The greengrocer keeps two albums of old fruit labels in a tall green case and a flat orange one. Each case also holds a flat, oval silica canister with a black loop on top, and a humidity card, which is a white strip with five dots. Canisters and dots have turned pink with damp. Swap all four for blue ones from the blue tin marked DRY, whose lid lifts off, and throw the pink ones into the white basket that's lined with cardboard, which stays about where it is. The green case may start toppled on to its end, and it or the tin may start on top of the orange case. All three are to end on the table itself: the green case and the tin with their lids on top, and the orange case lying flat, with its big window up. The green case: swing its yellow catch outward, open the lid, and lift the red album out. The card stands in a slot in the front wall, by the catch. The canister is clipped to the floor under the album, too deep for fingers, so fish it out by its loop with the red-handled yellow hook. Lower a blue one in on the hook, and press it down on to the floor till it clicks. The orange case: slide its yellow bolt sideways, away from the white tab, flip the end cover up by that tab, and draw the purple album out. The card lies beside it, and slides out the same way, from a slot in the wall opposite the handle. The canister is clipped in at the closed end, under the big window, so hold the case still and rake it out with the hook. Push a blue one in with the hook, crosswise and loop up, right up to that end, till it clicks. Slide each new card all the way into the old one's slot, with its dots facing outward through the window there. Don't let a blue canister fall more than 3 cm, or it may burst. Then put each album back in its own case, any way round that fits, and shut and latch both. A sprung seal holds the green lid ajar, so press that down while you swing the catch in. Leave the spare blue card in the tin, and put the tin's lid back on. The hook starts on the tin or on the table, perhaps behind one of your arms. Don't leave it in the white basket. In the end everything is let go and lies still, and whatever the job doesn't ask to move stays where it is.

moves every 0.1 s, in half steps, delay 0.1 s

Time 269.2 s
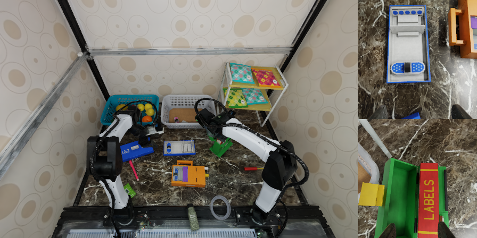C551 R562675371543574552574504433045 L475690363564577501503498400065

R529492486499506484500
R529494486499504484500
R528494488499504484500
R522494489499502487500
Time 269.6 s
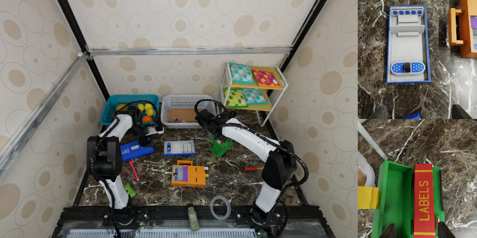C551 R564675371546573551572504431045 L475690363564577501503498400065

R517496493497502491500
R512500494497500493500
R505500496
hold
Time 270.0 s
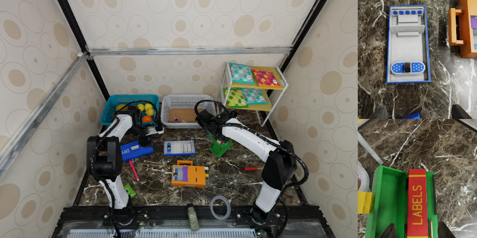C551 R566674370549571551571500430045 L475690363564577501503498400065

hold
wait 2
R509526511
R518546523
R518550527
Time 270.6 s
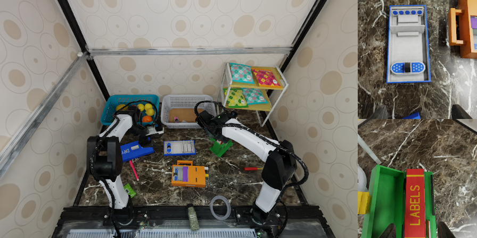C551 R567676369551570550571498430045 L475690363564577501503498400065

R515540535504500505500
R505532535505498506500
R498526528504496505500
R497524525504496505500
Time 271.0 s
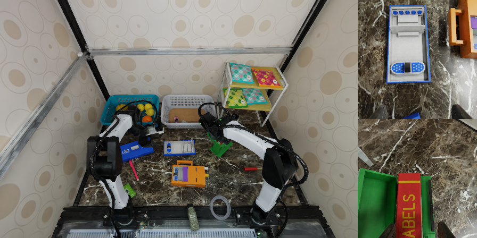C551 R571682372552570549571497429045 L475690363564577501503498400065

R497524522
R497520518
R497520518
R497520518
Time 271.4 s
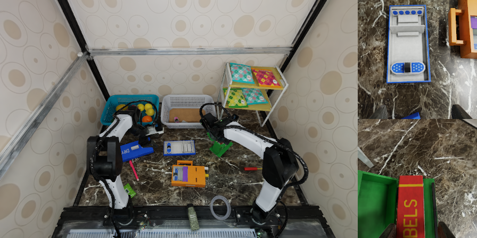C551 R572685374551570550571499430045 L475690363564577501503498400065

R499522516
R501524516
R500526517
R499526516
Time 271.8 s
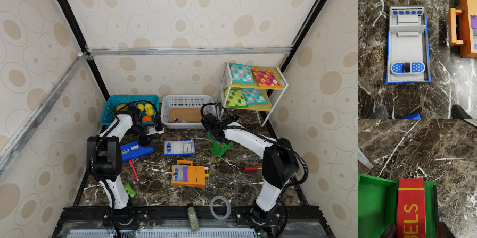C551 R573686375551569551571499430045 L475690363564577501503498400065

R495522514
R492520512
R492518512
R493516510
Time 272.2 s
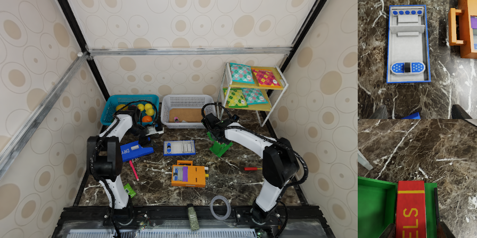C551 R573687376551569551571500430045 L475690363564577501503498400065

R493516510
R493516507
R493514507498498503460
R495510504498498503460
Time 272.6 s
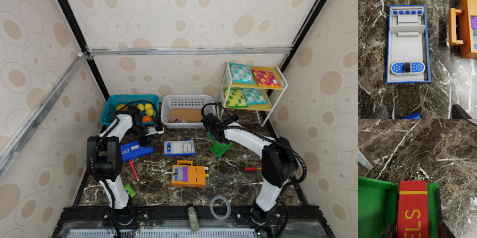C551 R573688376551569551571499430037 L475690363564577501503498400065

R496506502498500503472
R496506502498500503472
R497506501498500503472
R497506501
R497504501
R497504501
R497504501
R497504501
R497504501
R497504501
R497504501
R496466502501500506490
R495426504504500505490
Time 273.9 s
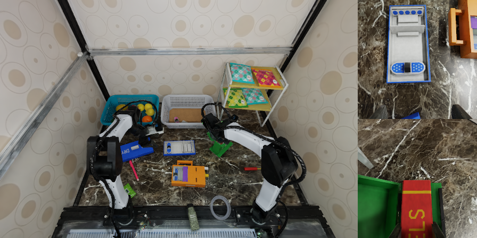C551 R573688377550570551572499430030 L475690363564577501503498400065

R495400504
R497382501504500501490
R501382498504500498490
R502384497
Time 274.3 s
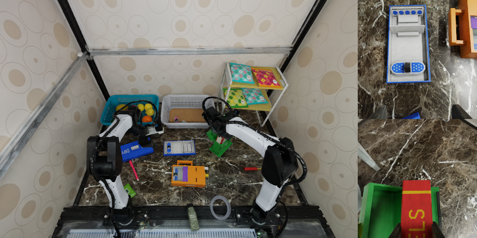C551 R572678378548572550572500431030 L475690363564577501503498400065

R526380491505502493490
R549378485505504493490
R576402482506504492490
R598426475502504490490
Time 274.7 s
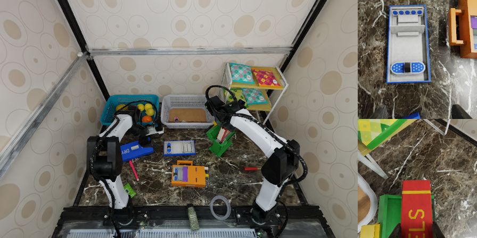C551 R574664379548572550571501430030 L475690363564577501503498400065

R604440470504500491490
R576448475506498492490
R566466482509496494490
R565484491511494495490
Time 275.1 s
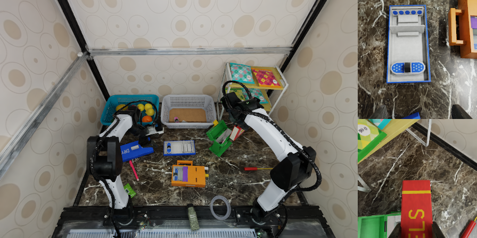C551 R589659376552572546569498427030 L475690363564577501503498400065

R576502489509496497490
R561486496514496497490
R551488504518496498490
R547498506518494498490
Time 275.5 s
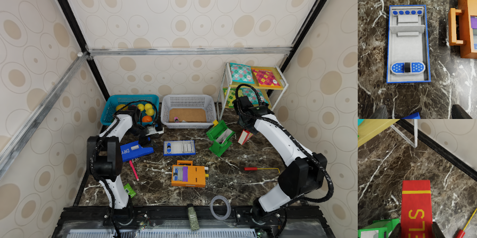C551 R601665374552573544568495427030 L475690363564577501503498400065

R555516501516494499490
R547500506517496497490
R541500511519496496490
R536504515521494498490
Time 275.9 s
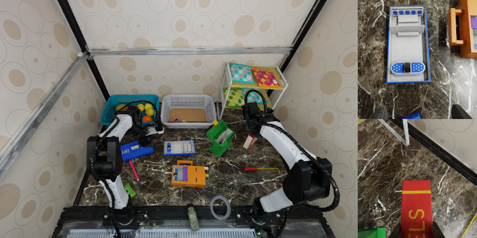C551 R609674372552574543569494428030 L475690363564577501503498400065

R545520509520494499490
R539504510518496498490
R533504516521496498490
R528506522524494497490
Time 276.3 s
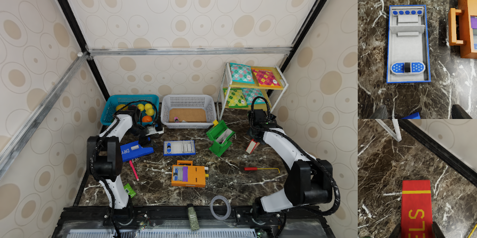C551 R616684371550575542569494428030 L475690363564577501503498400065

R532518517522496496490
R530508516519498496490
R520498524521496495490
R511494527521496495490
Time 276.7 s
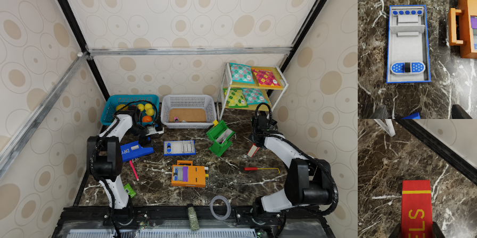C551 R621692370549575544571495429030 L475690363564577501503498400065

R508500523518498495490
R508502520515498496490
R507498517513500495490
R507494517513500495490
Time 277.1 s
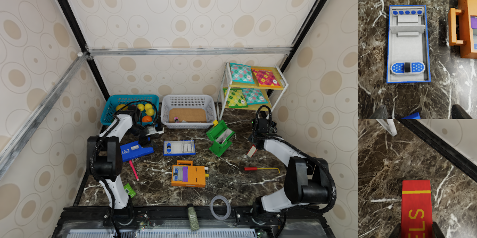C551 R622696371548574547572498430030 L475690363564577501503498400065

R505492513511500495490
R506496509508500496490
R505502506508500496490
R504508505505500496490
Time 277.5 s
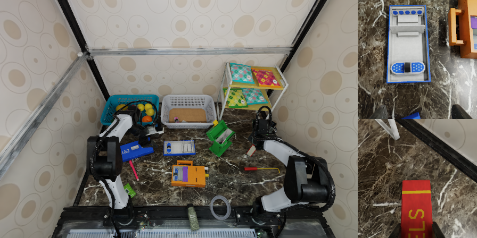C551 R622697372548572550572500431030 L475690363564577501503498400065

R503508502
R501508498
R501508496
R499506494
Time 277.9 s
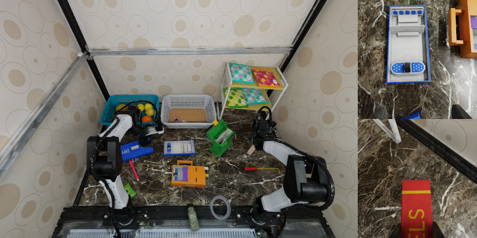C551 R622697374549571551572501431030 L475690363564577501503498400065

R500506493
R500506493
R500506493
R500506493
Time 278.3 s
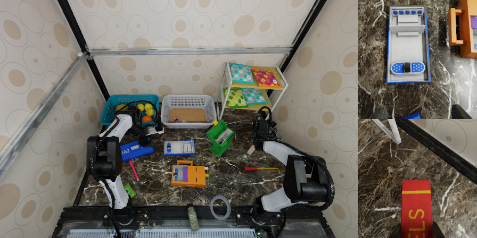C551 R623697374549570552572501431030 L475690363564577501503498400065

R498506492
R497506493
R498506492
R498506492497500501521
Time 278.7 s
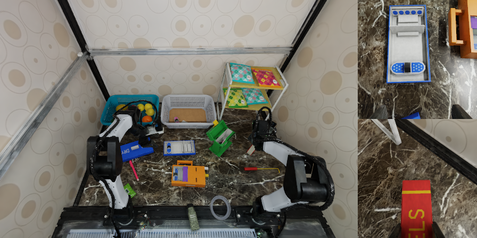C551 R623697374549570552572501430030 L475690363564577501503498400065

R498506492497500501521
R497504493496500499519
R501490503
R502482508
